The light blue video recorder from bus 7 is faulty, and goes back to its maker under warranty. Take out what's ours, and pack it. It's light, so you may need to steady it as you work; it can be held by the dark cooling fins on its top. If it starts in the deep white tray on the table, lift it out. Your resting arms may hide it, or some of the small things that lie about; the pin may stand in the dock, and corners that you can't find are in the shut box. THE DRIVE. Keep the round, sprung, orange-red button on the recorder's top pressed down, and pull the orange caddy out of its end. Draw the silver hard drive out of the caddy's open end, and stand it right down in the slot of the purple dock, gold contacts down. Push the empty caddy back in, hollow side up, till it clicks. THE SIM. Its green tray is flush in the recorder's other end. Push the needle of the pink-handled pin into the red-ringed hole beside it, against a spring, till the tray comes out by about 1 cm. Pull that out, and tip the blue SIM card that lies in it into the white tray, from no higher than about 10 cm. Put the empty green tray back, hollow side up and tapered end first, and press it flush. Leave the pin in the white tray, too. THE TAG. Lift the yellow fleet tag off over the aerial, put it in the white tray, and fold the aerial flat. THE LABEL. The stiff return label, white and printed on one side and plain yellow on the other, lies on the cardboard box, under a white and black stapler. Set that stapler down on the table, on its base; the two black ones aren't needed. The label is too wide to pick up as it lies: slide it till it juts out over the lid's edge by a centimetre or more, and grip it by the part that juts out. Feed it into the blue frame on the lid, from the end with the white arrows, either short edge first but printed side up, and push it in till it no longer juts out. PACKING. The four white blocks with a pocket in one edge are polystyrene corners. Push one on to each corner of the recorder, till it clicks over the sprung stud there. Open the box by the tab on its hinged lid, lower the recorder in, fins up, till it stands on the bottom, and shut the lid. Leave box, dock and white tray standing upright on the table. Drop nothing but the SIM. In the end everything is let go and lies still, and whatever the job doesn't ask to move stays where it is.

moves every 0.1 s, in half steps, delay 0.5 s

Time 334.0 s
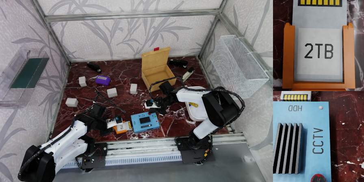C555 R516706348431570484477499597000 L460713325549586512523501403022

R519518483491502488500 L500470506500496498490
R509494484490500496500 L500440508498492496490
R498470492496500498514 L516414533507488488490
R490444500500500500508 L533398558515486479490
R486446499500498502508 L534442546509486480490
R486458499 L527484529501486484490
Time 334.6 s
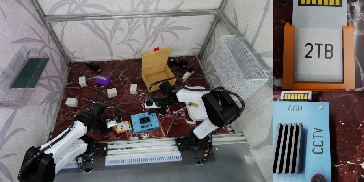C555 R516706348431570484477499597000 L460713325549586513523501403022

R486472497500500502508 L517500519498490490490
R484476497500500502506 L511500515500494492490
R478472503502500506513 L509494512502496494490
R472468507504500508510 L510494510504498494490
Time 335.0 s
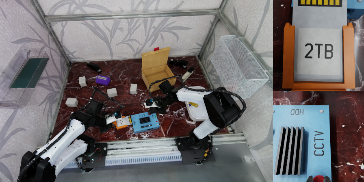C555 R515702348431570483476500597009 L463702330553582519528504404022

R458462506504498510525 L508494510
R444456503503494514520 L508496508
R434454503503494516531 L506494508
R428456501501494516521 L504496504
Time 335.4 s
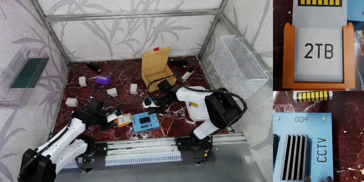C555 R514702346432570481476503597021 L464703331555581519531501405022

R422456496501492518517
R416452496503492520507
R428468495501492518500
R442482491499494514500
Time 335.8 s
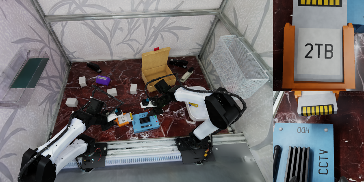C555 R508699345430569479473502596055 L464702332556580521532502405022

R462486496500496510500
R474480503502498510500
R482476507504498510500
R484474509504498510500
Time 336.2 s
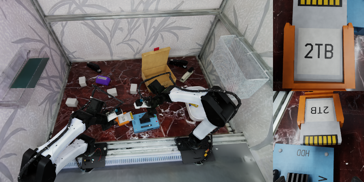C555 R498697342429566476469501595073 L465702333556580521533502406022

R484476509504498510500
R484476509504498510500
R486478507504498508500
R490482504502498508500
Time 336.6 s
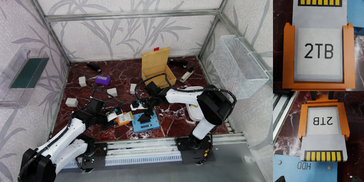C555 R495698341429566474468502595073 L465702333556580521533502406022

R494488500
R498494498
hold
hold
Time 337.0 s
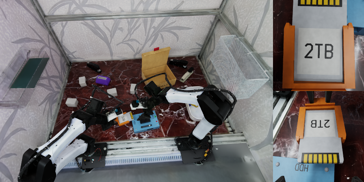C555 R494697342428564475468500595073 L465702333556580521533502406022

hold
hold
R484506499502504500500
R466512496506508500500
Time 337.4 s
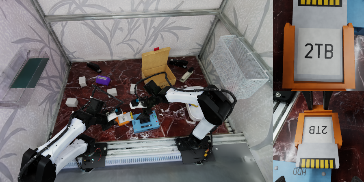C555 R493696342426563475467499594073 L465702333556580521533502406022

R462520492504506498500
R468532492504506496500
R484540501502508492500
R490538504502508492500
R498532504502506492500
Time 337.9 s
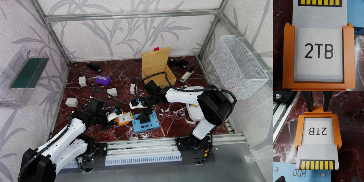C555 R491695341425561475467498594073 L465702333556580521533502406022

R504528502502506492500
R508526504502504492500
R508526502502504492500
R508526502502504492500
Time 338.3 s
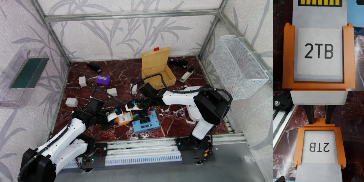C555 R486696339425561475467498594073 L465702333556580521533502406022

R508526502502504492500
R508524500502504492500
R506516500502502494500
R502508500
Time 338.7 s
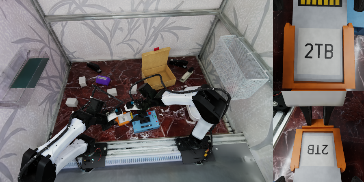C555 R485697339425561475467498595073 L465702333556580521533502406022

hold
R500500500500500500460
R500500500500500500460
R500500500500500500460
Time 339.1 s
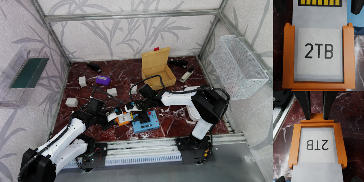C555 R486700339426563477469498595073 L465702333556580521533502406022

R500498500500500502460
R500498500500500502460
hold
hold
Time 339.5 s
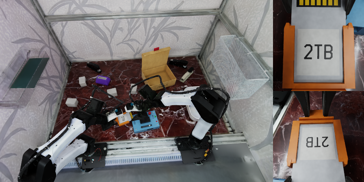C555 R486700339426564478469498595056 L464702333556580521533502406022

hold
hold
R510506496496500496490 L490508502498496506490
R520516493492502490490 L480516499495492512490
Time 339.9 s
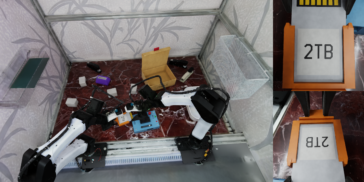C555 R486700339426564478469498595056 L464702333556580521533502406022

R527522489491502488490 L476518499495492514490
R531526485489500485490 L474520499495492514490
R541522488491498488490 L480516499497492512490
R550516492492498490490 L484512501498494510490
R556508499494496492490 L490506504500496506490
R558502501496496492490 L496500506
R556498503498496494490 L500498504502498502490
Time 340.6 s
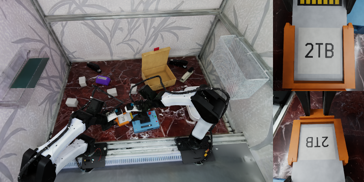C555 R486700339426564477469498595056 L464703332556581521533502406022

R554494505 L502496504502500500490
R554492507500496498490 L504494504
R552488506 L506494504502502498490
R550486510502498500490 L506492504
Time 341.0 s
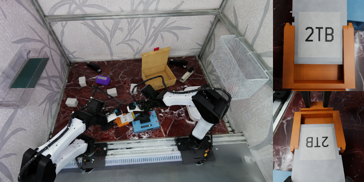C555 R491701341427564477469499595056 L463704332554582520533501406022

R544484510502500502490 L508490506504502496490
R530484501 L506490506
R516484493 L506492506
R507486488498494504490 L506492506
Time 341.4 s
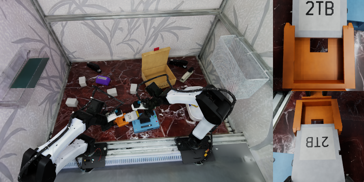C555 R498700343427564477469499595056 L464704332554582520533501406022

R505486488496494504490 L506492506
R505486488496496504490 L504492506
R505484488496496504490 L504494506
R502484492496496504490 L504494506
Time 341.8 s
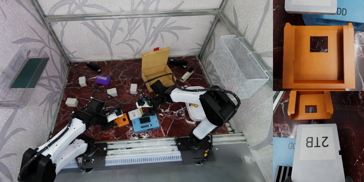C555 R502700346427566480471497596056 L464703332555581520533501406022

R502488494 L502496504
R500494498 L502496504
R498494502 L502496502
R496494504 L502496502
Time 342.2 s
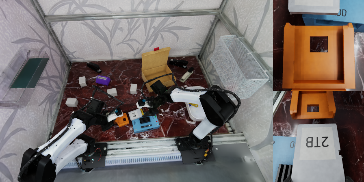C555 R503700345427565479470497595056 L464703332555581520533501406022

R496496506 L500496502
R496496506
R496496506 L500496502
R498498504
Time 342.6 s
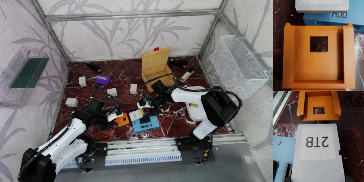C555 R504699344427564477469499595056 L464703332556581521533501406022

hold
hold
hold
hold
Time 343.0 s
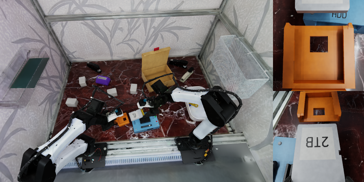C555 R503698344427564477469499595056 L464703332556580520533501405022

hold
hold
R497464528499508516490 L500518490495502514490
R493426554498516534490 L501534480493506526490
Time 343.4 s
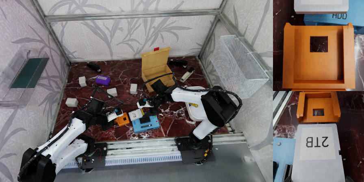C555 R503698344427564477469499595056 L465703333556580521532502405022

R488380586501526558490 L507548474492512532490
R481344601504528574490 L505554478493510530490
R484330577504520582490 L498550492497502522490
R490334548500510584490 L492546502501496512490
R490364500496498574490 L484546501500492510490
R487386469495488562490 L480550493498492510490
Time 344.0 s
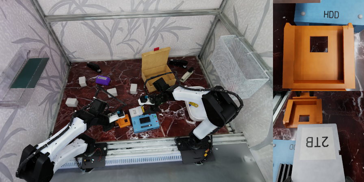C555 R504692352419556483477496597056 L467705329551585514524501403022

R476410453498484548490 L480544491496492510490
R465426446500484536490 L482534493498494508490
R459450446501486524490 L484524495498494508490
R460474456497490516490 L484524493498494508490
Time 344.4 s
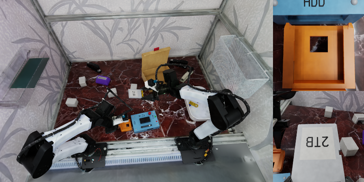C555 R502670363402520495492490599056 L468711328546588510520501402022

R475492479496498508490 L482524491496494508490
R486504495496504504490 L482524491496494508490
R494508504496506502490 L484522491496496508490
R494510506496506502490 L490514496498498506490
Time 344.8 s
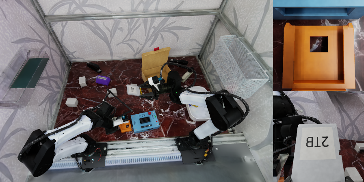C555 R497658355401500484484488598056 L468713328545589510521501402022

R494512506496506500490 L494506500
R494512506496508500490 L496502500
R496512504496506500490 L496502498
R496508504496506500490 L498502498
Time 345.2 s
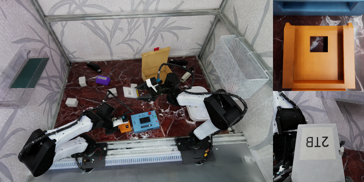C555 R495656352402497480480487597056 L466715327543590510522500403022

R498504506 L498502498
R500500504 L498502498
L498502498
L498502498
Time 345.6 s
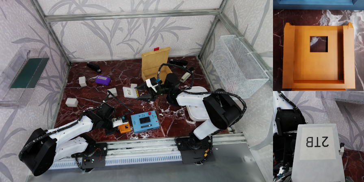C555 R494657352402497480481488597056 L466716327542590510523500403022

L498502498
L498502498
L498502498
L498502498
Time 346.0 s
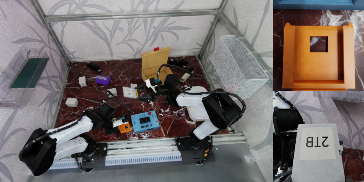C555 R494658353402496483483489598056 L466716327542590510523500403022

L498502498
L498502498
hold
L498502498
hold
hold
L496502498
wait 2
L498502498500500500520
L498502498500500500520
L487508481492502506517
L486506467486508507500
L489468471488510495500
L495430476493514484500
L516382503500512462508
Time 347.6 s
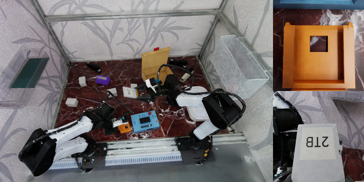C555 R494658353402497483483489598056 L465717326541591510523500403040

L544342540511512440508
L557324557517512429513
L559322557522514423508
L557320555526516421512
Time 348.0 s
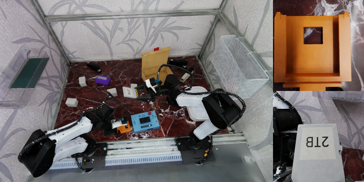C555 R494658353402497483483489598056 L462716323539592506522497402040

L553314557530514419508
L547308558534516422512
L539304558540516424508
L532308552539516430505
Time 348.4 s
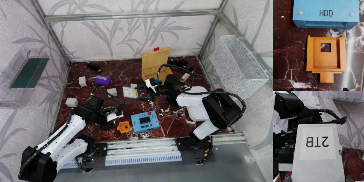C555 R494658353402496483483489598056 L465694332561578514524499403055

L526314545539518436500
L522336537537516448500
L518352535534512458500
L531394516525514469500
